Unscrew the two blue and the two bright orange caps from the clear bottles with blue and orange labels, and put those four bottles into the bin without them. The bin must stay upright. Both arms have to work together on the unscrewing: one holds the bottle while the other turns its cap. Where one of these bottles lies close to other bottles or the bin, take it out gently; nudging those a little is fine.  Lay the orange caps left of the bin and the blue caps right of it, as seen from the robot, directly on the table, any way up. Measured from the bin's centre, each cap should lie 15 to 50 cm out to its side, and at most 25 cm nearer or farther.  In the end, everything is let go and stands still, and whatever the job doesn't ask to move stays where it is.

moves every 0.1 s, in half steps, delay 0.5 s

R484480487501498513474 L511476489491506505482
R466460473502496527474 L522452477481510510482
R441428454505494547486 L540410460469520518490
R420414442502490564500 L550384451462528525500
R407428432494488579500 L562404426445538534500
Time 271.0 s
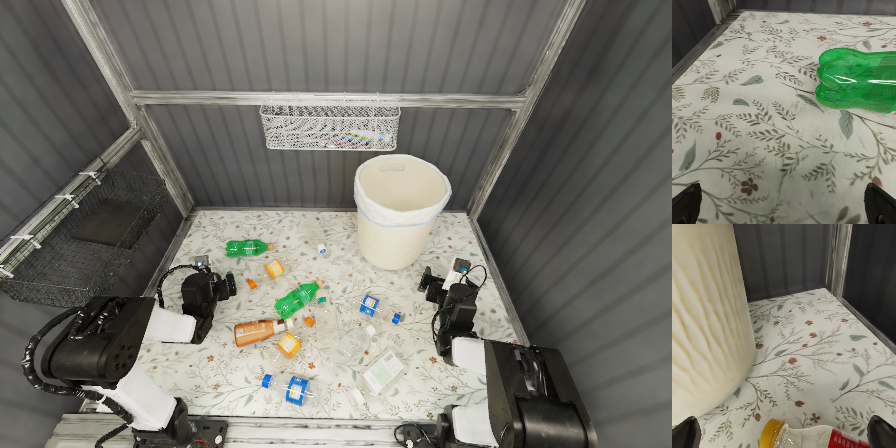C548 R579676360524527593596508473091 L401693369475544586597508524092

R406442429483486590500 L567442398430544540500
R404460429476486596500 L575494373420552549500
R405472425468488599500 L575520358420556554500
R405480425464488600500 L572534354426562554500
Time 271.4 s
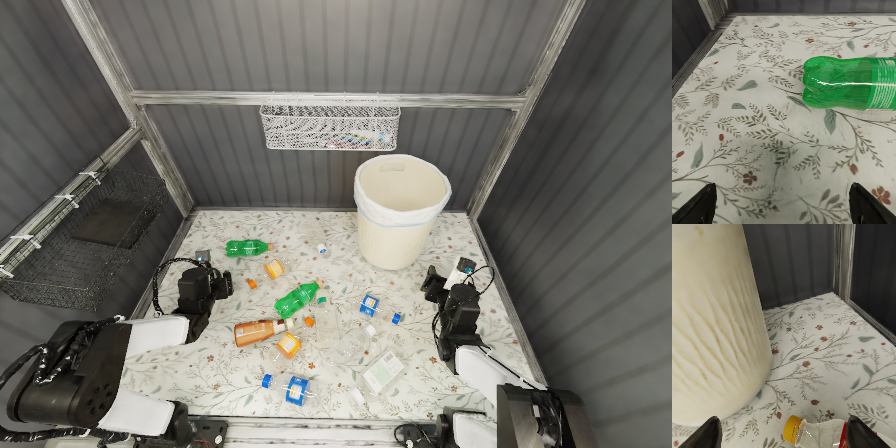C548 R573666355519525595595521476066 L405682367479548585598512517074

R408476424462490599500 L566532358433564553500
R411470423460492598500 L562524368442568548500
R411464423457492595500 L564516375448570544500
R409458420453494593500 L565514377451574536500
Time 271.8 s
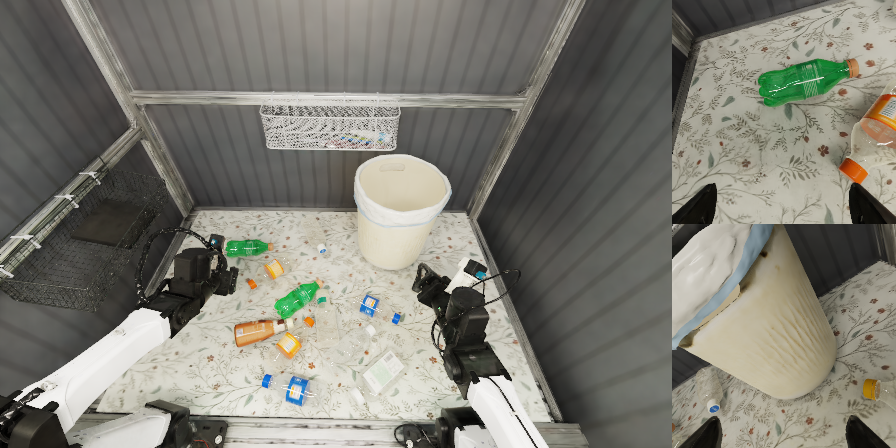C548 R558652345500527596580557484066 L420666357491563577595528488074

R409452420452496593500 L571516378450576532500
R423458430453498578500 L575518375452580524500
R442464442458502565500 L578516372451582519500
R473474465472506543500 L581514371454580512500
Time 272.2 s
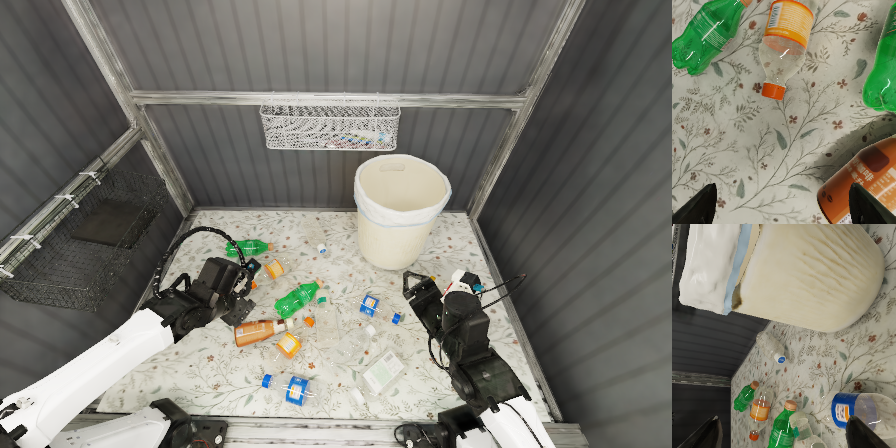C548 R543647334477537590547585477066 L435670337499583556575537445074

R493482486483508526500 L584512372456580508500
R505486498491508511500 L587512371458580502500
R506482500498506506500 L587510371460578497500
R504478502500504504500 L573506389465568495500
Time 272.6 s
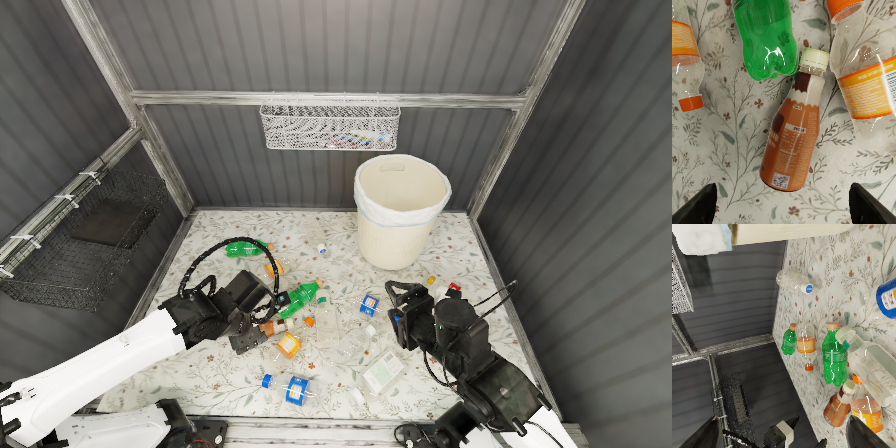C548 R527640321454541579512591460066 L450672320507593536540530414074

R504478502 L562502406473556493500
R503480503 L534498443481536494500
R503490503 L518494466488520497500
R503498503 L505492483492510499500
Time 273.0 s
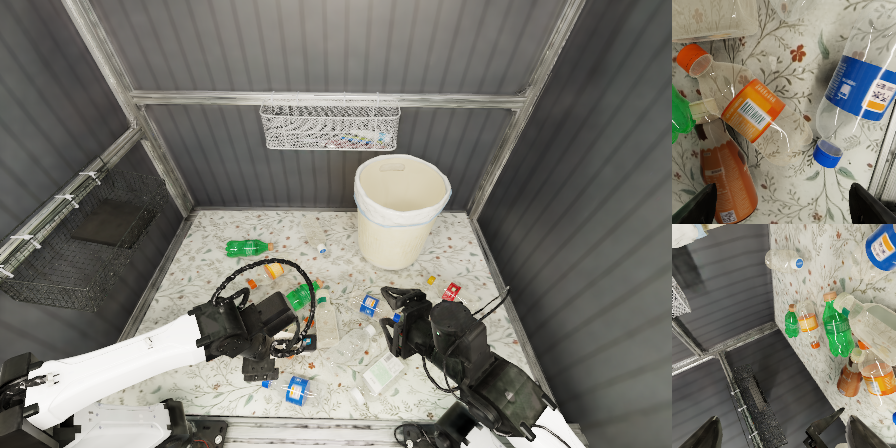C548 R524640318450543575500587450066 L465674302514598513499513401074

L503494488494506500500
L499496491496504500500
L499496491496504500500
L499496493
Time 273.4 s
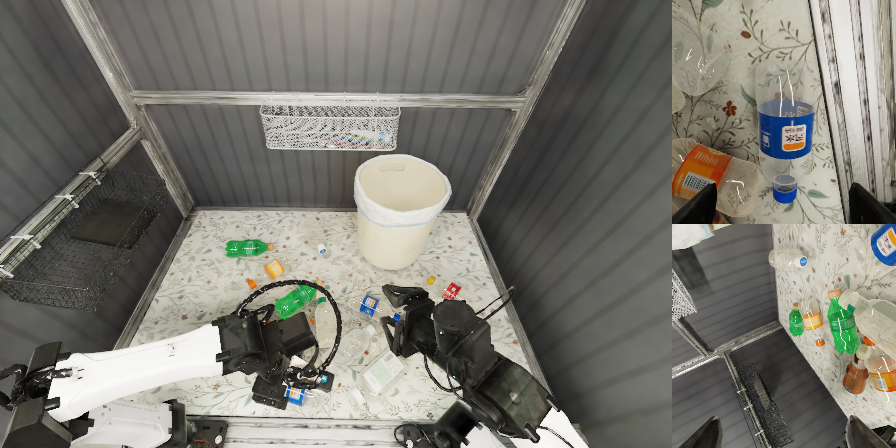C548 R525638318449542575498587450066 L474676289518598497473502404074

L496498494
L495500496
L495500496
L496500498
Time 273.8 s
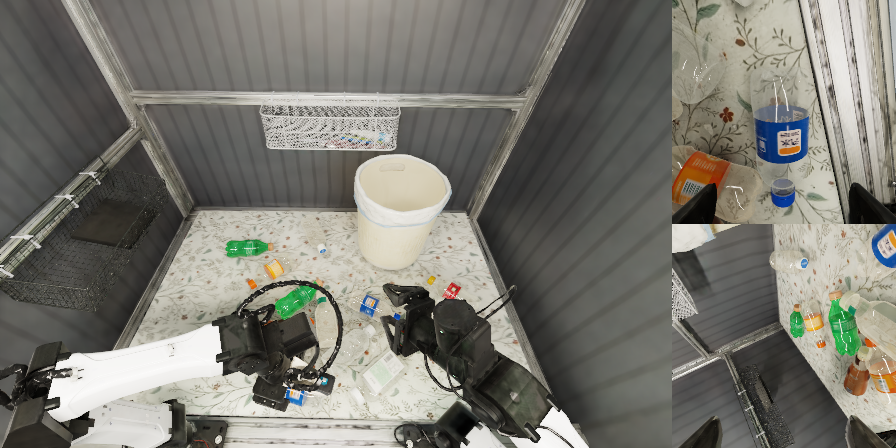C548 R525638318450542576498587450066 L475675289519598495471501404074

hold
hold
hold
hold
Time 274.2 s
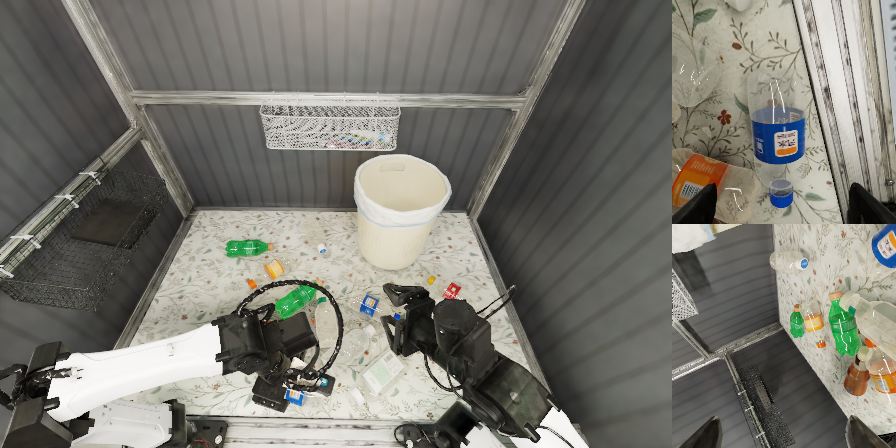C548 R525638318450542576497587450066 L475675288519598494470500405074

L500524504
L498548510500496500500
L502580512
L504604510
L515604510
L525596508502498494500
L527576507504498491500
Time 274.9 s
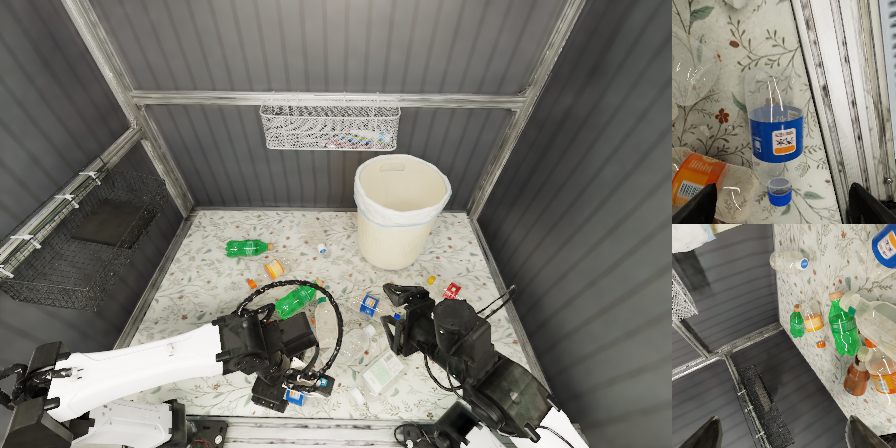C548 R525638318450542576498587450066 L475675288519598494470499405074

L526562506504498491500
L519542506504496491500
L514530503502496494500
L506520500
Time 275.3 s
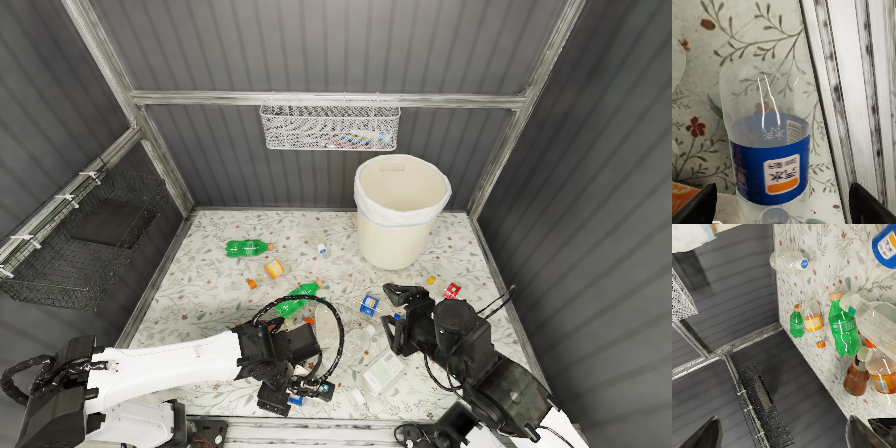C548 R525638318450542576498587450066 L474690288514599492471496404074

L501516498
L497514497
L493514495
L493512495
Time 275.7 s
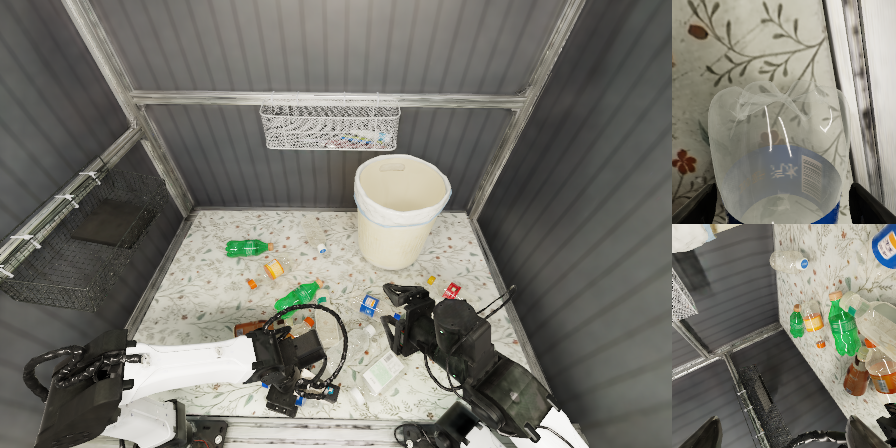C548 R525638318450542576498587450066 L477699289517598493471498404074

L496508498
hold
hold
hold
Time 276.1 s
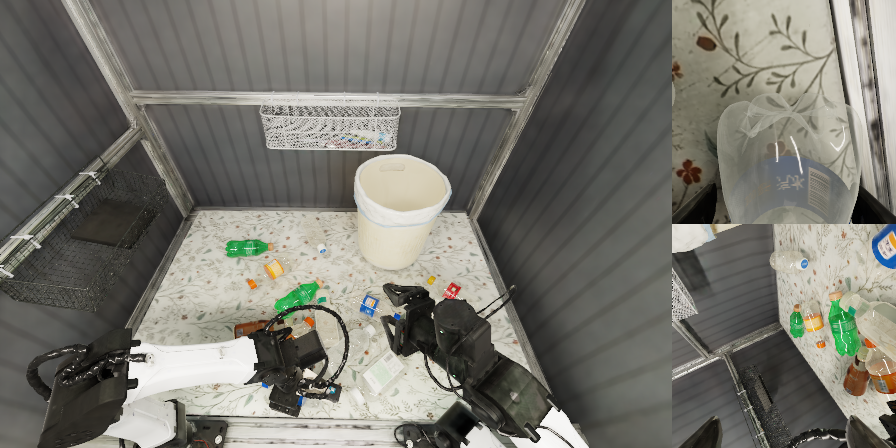C548 R525638318450542576498587450066 L478700289519598494471499404074

hold
hold
L498500499500500500460
L498500499500502500460
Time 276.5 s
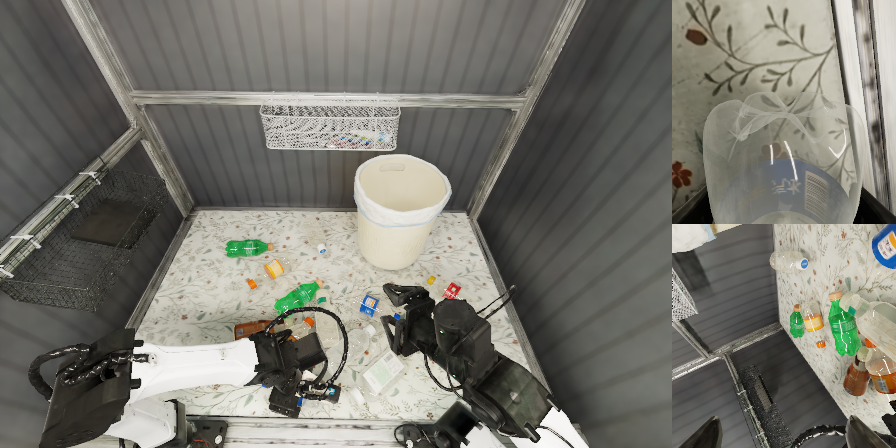C548 R525638318450542576498587450066 L478701289518598494472499404074

L498498499500500500460
L498500499500500500460
L498500499500500500460
hold
L493472501
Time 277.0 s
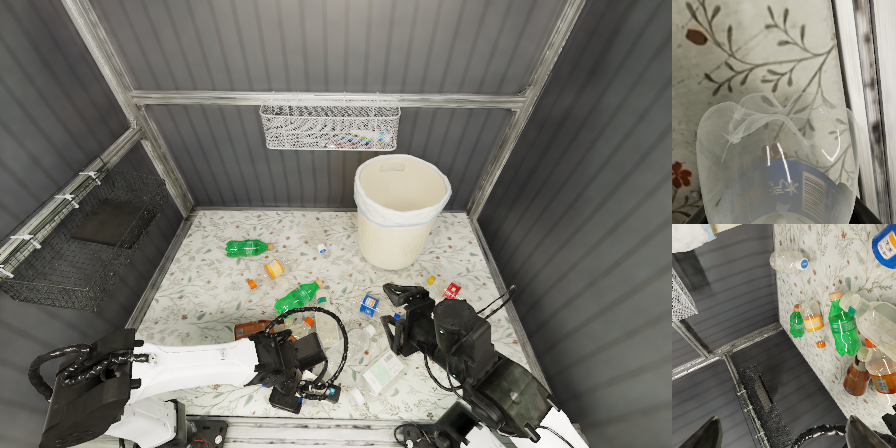C548 R525638318450542576498587450066 L478701289518598494473499404057

L486444503
L478398506
L480358511
L489344528500482494490
L484354534497466497490
L490394541490442498490
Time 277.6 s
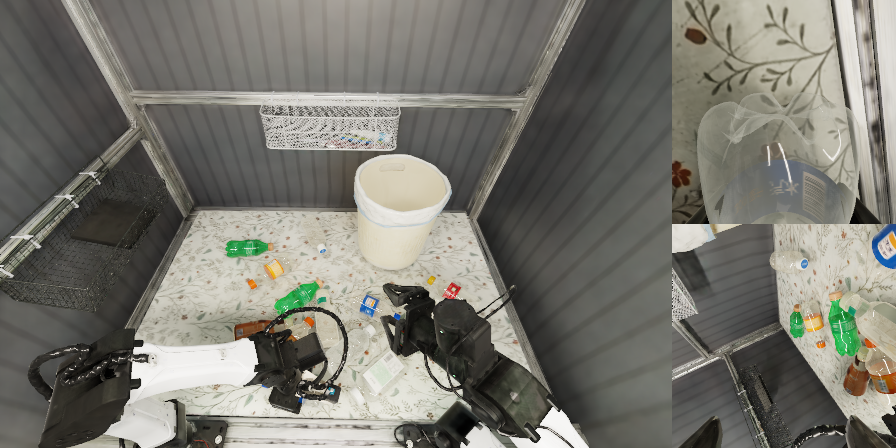C548 R525638318450542576498587450066 L477701288517598493473498404057

L501424546487424495490
L512450550485414490490
L524460557483408484490
L536466564482406482490
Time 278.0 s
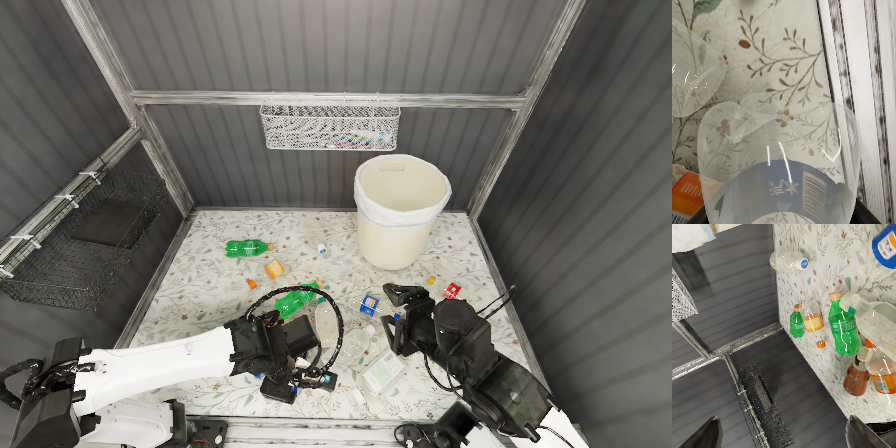C548 R525638318450542576498587450066 L477681292522597496477501403057

L548466569482406475490
L557464573484406470490
L558460575483406467490
L561458579482406465490
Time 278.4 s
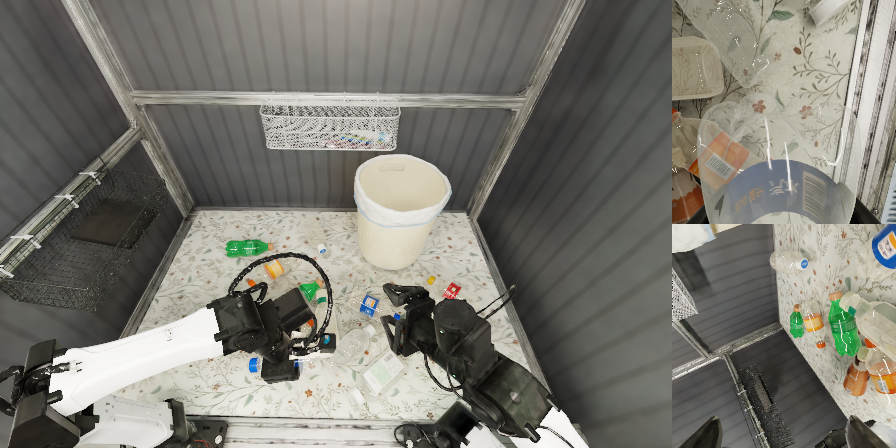C548 R525638318450542576498587450066 L477671299525597500511497401057

L562456581481406462490
L561456583480408459490
L561454583479408457490
L562450586476410453490
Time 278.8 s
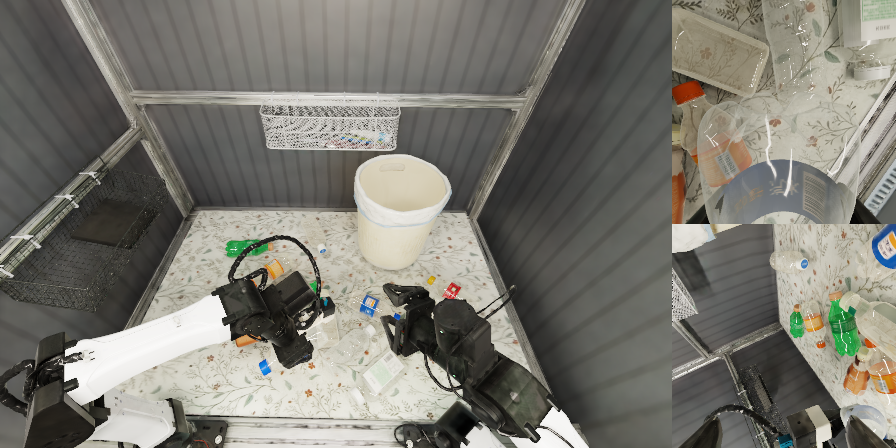C548 R525638318450542576498587450066 L481669307531595504553486416057

L564448587475412451490
L563446588473414450490
L565446591474414448490
L565444591472416447490
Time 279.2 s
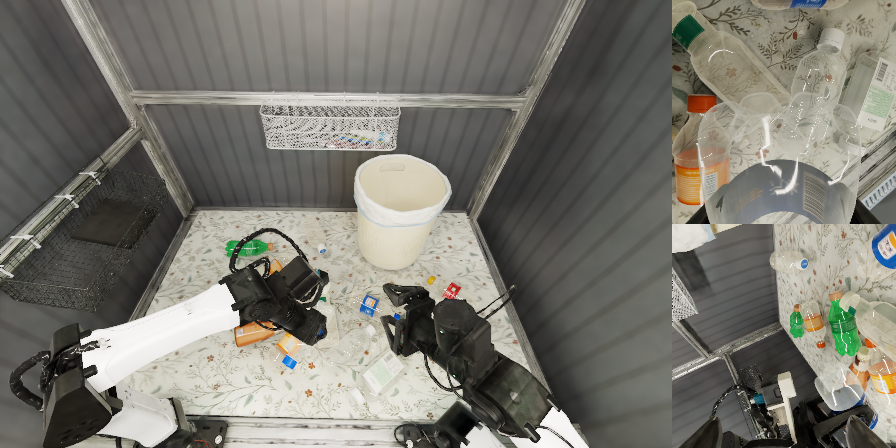C548 R525638318450542576498587450066 L487667317539592510582471450057

L565444591471418445490
L564440593467420443490
L561440594466422441490
R490506513 L556440585470432447490
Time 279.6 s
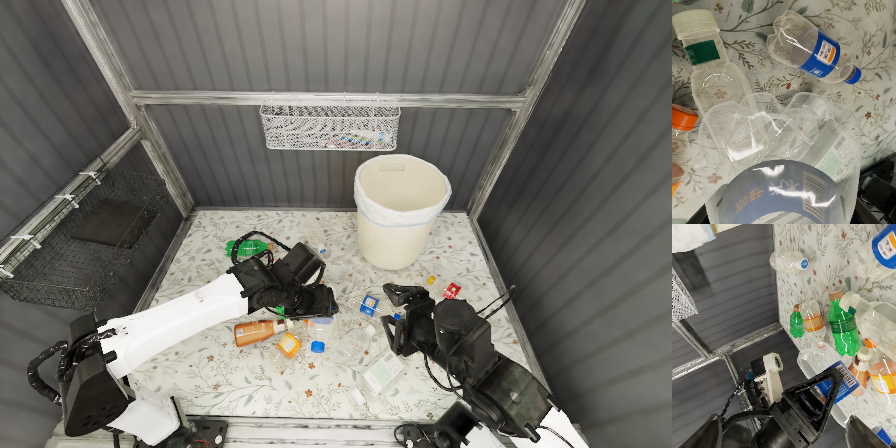C548 R525638318450542576498587450066 L493665328548586517588452494057

R482514527 L548442573476442452490
R476520538 L537446552487462462490
R472526543 L526450537496478472490
R480516528 L520454530504488480490
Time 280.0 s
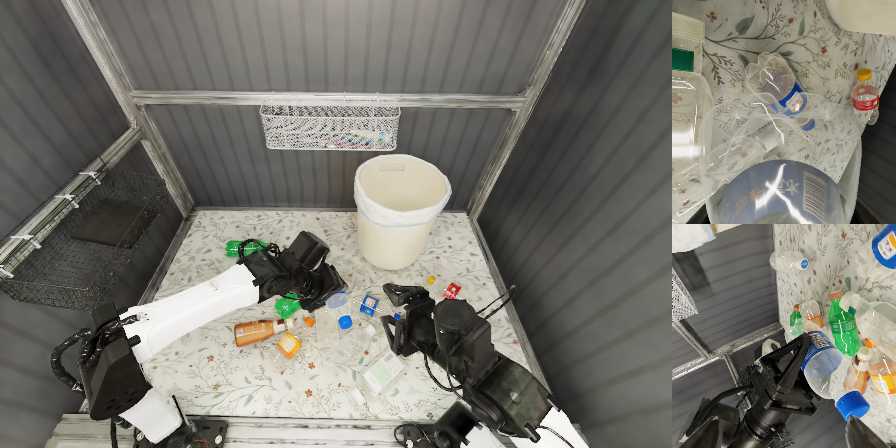C548 R525638318450542576498587450066 L501663338555580524571440537057

R488502514 L517458528506494485490
R494494504506498502500 L515458526508496486490
R496498500 L515460526509498489490
L511466522508498490490
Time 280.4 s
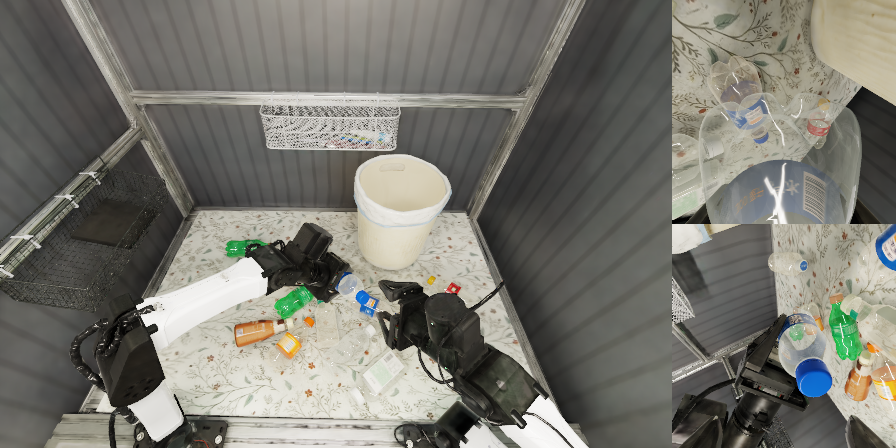C548 R523640322451544575498586449066 L505661345560574529548437562057

L507478514505500493490
R498504499 L504492506
hold
hold
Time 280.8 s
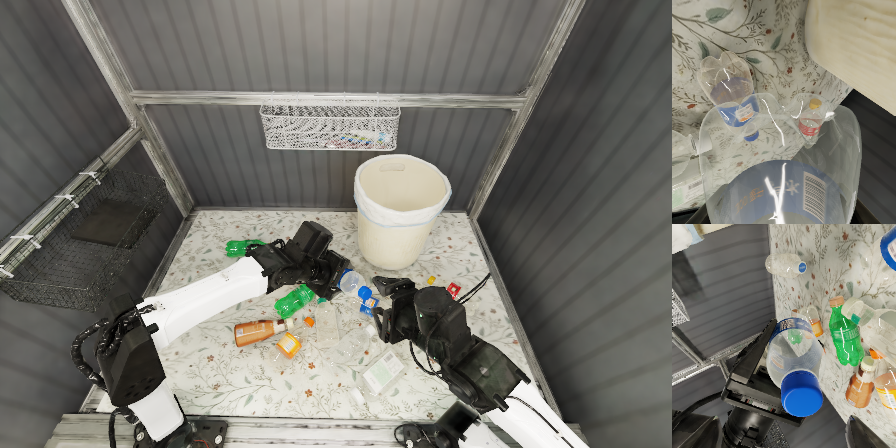C548 R521642325451544575498586449066 L506659347562572530543436564057

hold
hold
hold
hold
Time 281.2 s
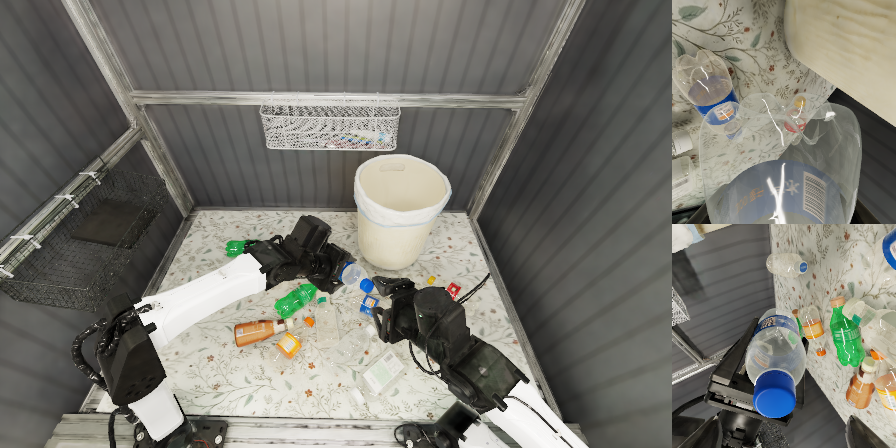C548 R521642325451544576499586449066 L507655349565569532541433562057

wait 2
R488504519
R479506537499502502500
R474508543
R474512543
R484500528
R493492517
R499488508
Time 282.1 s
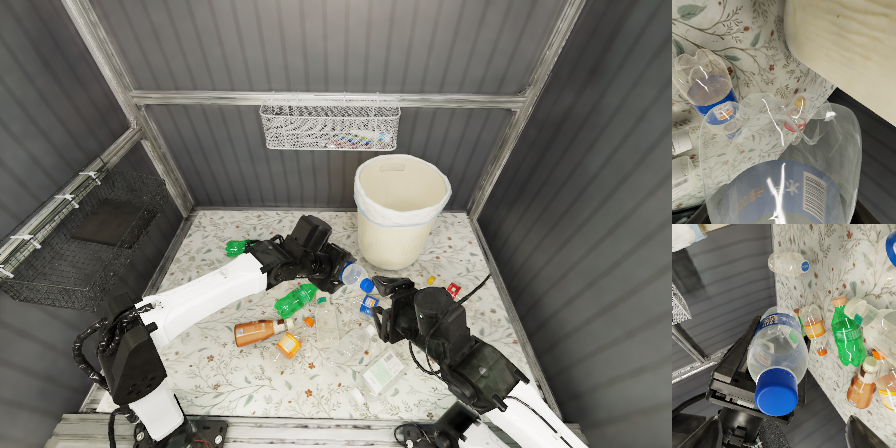C548 R520642326451542576498587450066 L508655349565569532540433562057

R500494504
R500498504499502502460
R503498503499502502460
R501498503499502502460
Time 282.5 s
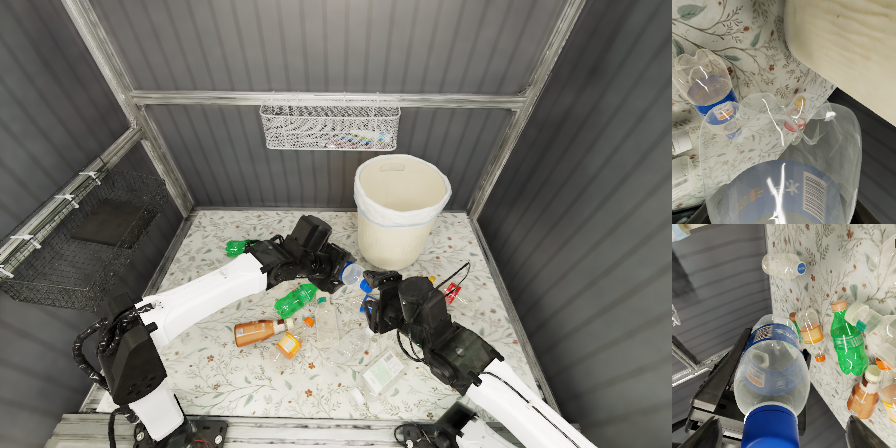C548 R516645331451545575500586448066 L508655349565569532540433562057

R501500503497502501471
R501500503497502501472
R501500503497502501472
hold
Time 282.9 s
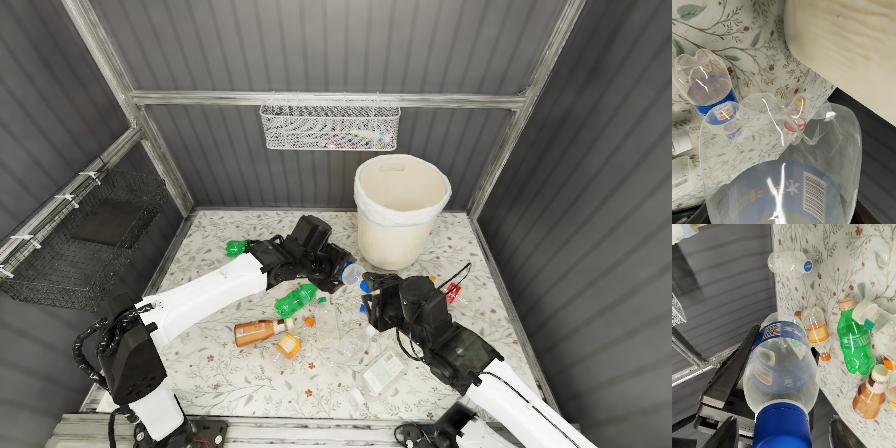C548 R516644332451543576499586450038 L508655349565569532540433562057

R502498501523482464490
R502498501546462428490
R503498499566446397490
R503498499578436378490
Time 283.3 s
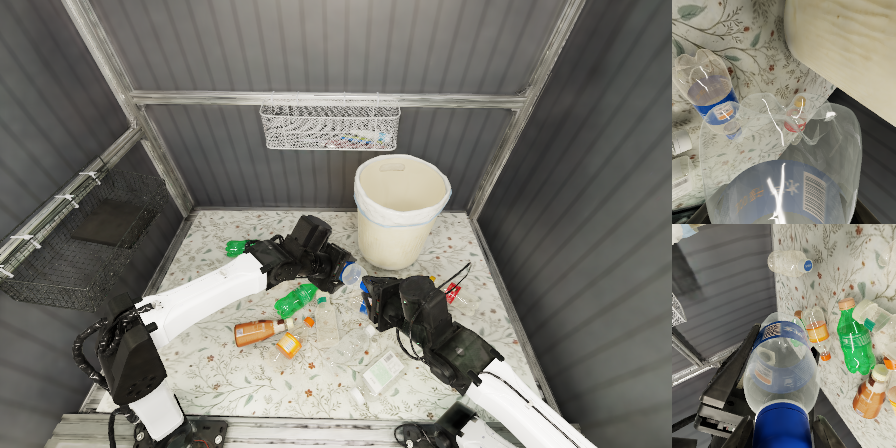C548 R516644332450543575499586450029 L508655349565569532540433562057

R503498497583432370490
R503498497585430366490
R502496496587430365490
R502496496587428365490
R503496497587428365490
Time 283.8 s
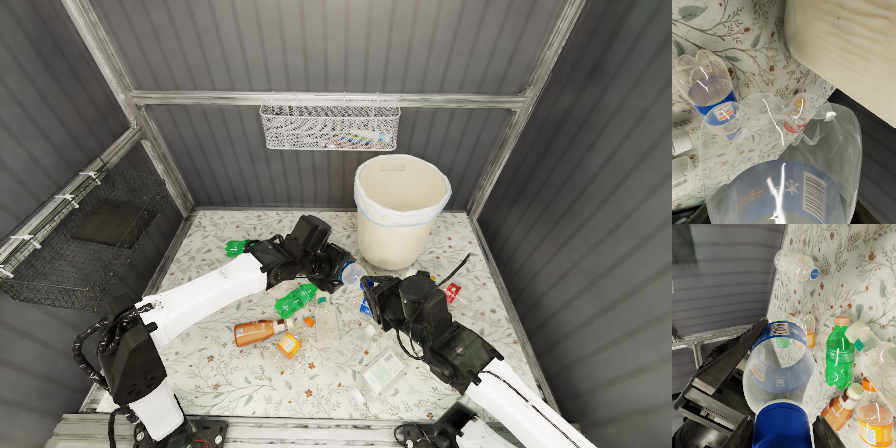C548 R516644332450543575530590469029 L507655349565569532540433563057

R502496494587428365490
R502496494585428364490 L503498497
R502496494585428364490 L507498494
R505494489562448400490 L507498492
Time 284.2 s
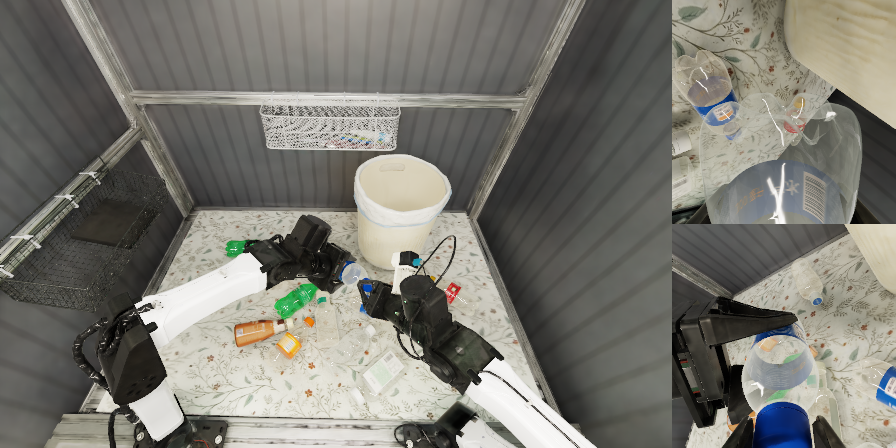C548 R516644332450543575579558519029 L507655350564569533540433563057

R509490482539466436490 L507498494
R515486474521482465490 L507498494
R519482469510490480490 L503498497
R517482470505494489490
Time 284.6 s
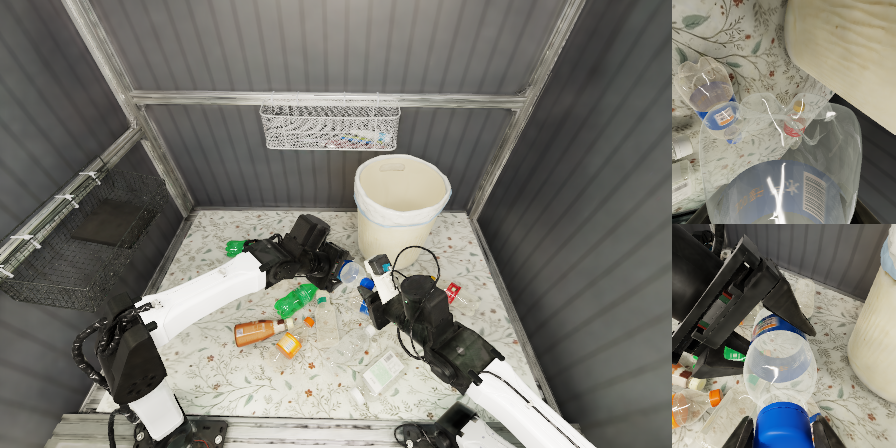C548 R517644332450543576580488559029 L506656350563570533540433563057

R515482474502496494490 L493502506
R512484477 L493502508
R511484479 L493502506
R511480479 L494502504
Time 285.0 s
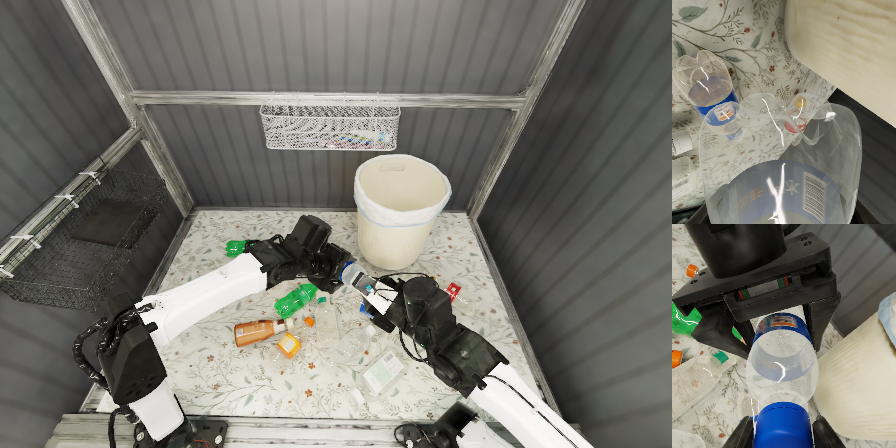C548 R518644331450543576559453565029 L508655349565569532541433562057

R511478479 L496502505
R511478479 L496502505
R507480483 L496502505
R505484489 L497502503
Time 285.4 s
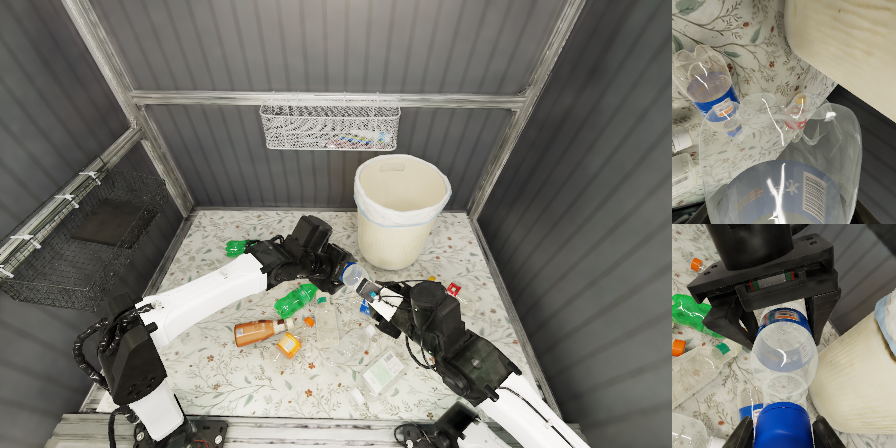C548 R520643327451544575557451566029 L508655349565569531541433562057

R503486493 L497502503
R503486493 L497502503
R501486492 L497502501
R500486494
